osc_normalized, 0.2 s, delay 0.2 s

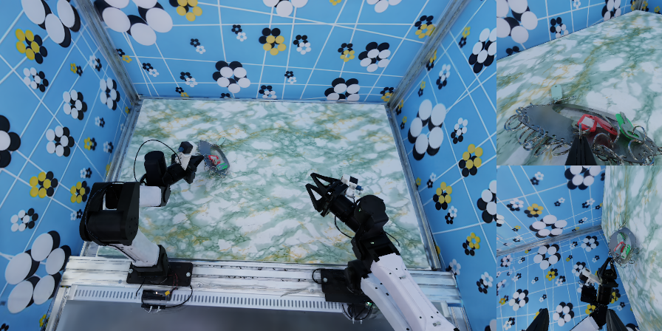R 244 -155 205, 73 68 -10, -24 12 -96, 46. L 379 215 94, 72 -61 -32, -65 -76 -3, 1. Camera -115 12 918, 50 3 -87, 5 -100 -1

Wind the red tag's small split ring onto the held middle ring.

[0.000, 0.000, 0.000, 0.000, 0.000, 0.000, 0.00, -0.020, 0.015, -0.035, -0.014, -0.017, -0.004, 1.00]
